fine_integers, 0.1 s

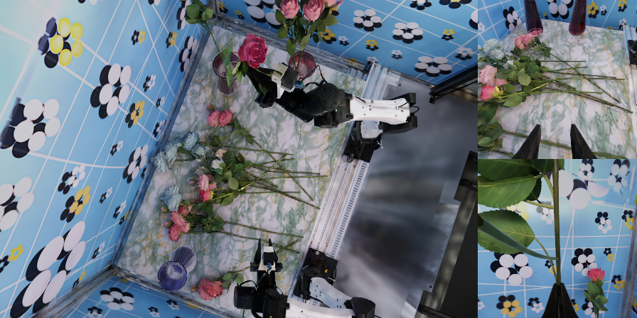R 478 -197 571, 95 -14 28, -15 -99 2, 1. L 245 216 220, 30 -83 -47, -94 -34 0, 29. Camera 405 40 1210, 2 -6 -100, -93 -36 0
47845,-19733,57099,18071,-1114,24016,85,24510,21553,22019,18672,-13048,11250,2932

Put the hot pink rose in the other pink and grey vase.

49157,-23363,58564,17672,-1108,24600,0,24495,21529,22046,18659,-13046,11257,3004
